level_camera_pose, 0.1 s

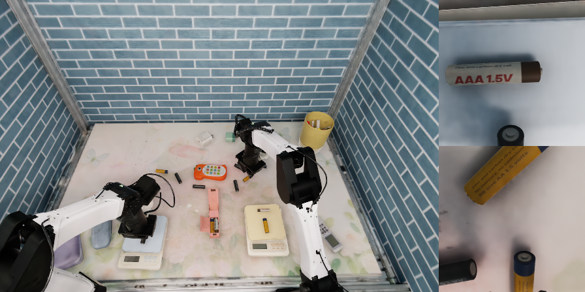R 120 833 593, -2 100 3, 64 3 -77, 30. L -237 813 331, 1 100 1, 100 0 -7, 13. Camera 866, 1 75 66, 100 -1 0
R530708398498600503564503423030 L441703333501600501600500493013

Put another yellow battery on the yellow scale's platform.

R531714396500600498564498423023 L440705332500600498600500494000
